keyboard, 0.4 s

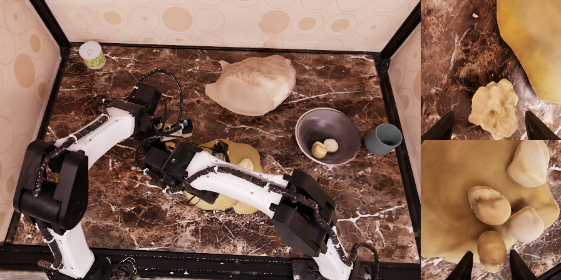R 0 788 225, 26 95 16, 84 -14 -52, 44. L -135 827 358, 26 96 7, 24 1 -97, 80. Camera 866, 0 91 42, 100 0 0

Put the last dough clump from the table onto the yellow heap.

R> d50 r14 w22 e8 L> d1 f11 w1
